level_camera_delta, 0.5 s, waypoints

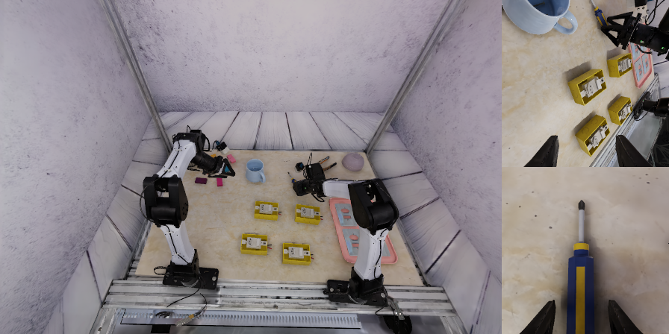R 237 866 620, -23 79 57, 93 1 37, 46. L -96 680 548, 71 71 1, 67 -66 -34, 49. Camera 890, 0 76 65, 100 0 0

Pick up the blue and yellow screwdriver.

R496503505503499500499 L500499500501501500501
